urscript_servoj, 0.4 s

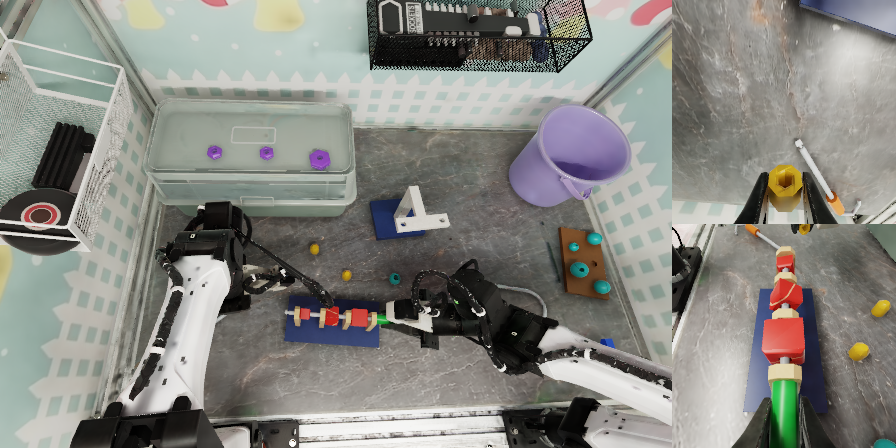R joints 45 90 39 9 -31 -24, 210 28 85, 9 81 -57, 99 -10 1, 19. L joints 2 92 65 -64 -5 84, 270 332 76, -2 9 -100, -99 -15 0, 19. Camera 127 179 750, 40 -8 -91, -4 -100 7
servoj([0.7906, 1.5644, 0.6841, 0.1544, -0.5394, -0.4236]) # right
rq_move(203) # right
servoj([0.0349, 1.6084, 1.1339, -1.1130, -0.0882, 1.4704]) # left
rq_move(202) # left

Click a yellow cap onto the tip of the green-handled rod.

rq_move(255) # right
servoj([-0.1288, 1.4704, 1.0500, -1.1580, -0.0898, 1.5017]) # left
rq_move(255) # left
